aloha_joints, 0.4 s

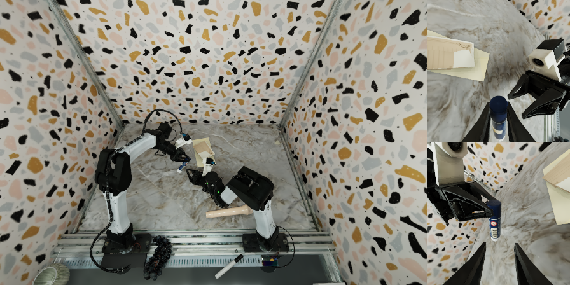R joints 47 114 35 67 0 56, 318 43 92, 67 72 -20, 30 -50 -81, 45. L joints -17 118 93 -53 46 36, 379 66 123, -6 -73 -68, -83 -34 45, 24. Camera -132 -58 884, 63 -2 -77, -1 -100 2
[-0.297, 2.058, 1.621, -0.918, 0.801, 0.629, 0.25, 0.823, 1.990, 0.616, 1.174, 0.008, 0.977, 0.47]

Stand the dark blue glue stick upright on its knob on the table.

[-0.297, 2.055, 1.620, -0.918, 0.801, 0.629, 0.10, 0.833, 1.995, 0.635, 1.186, 0.002, 0.967, 0.48]
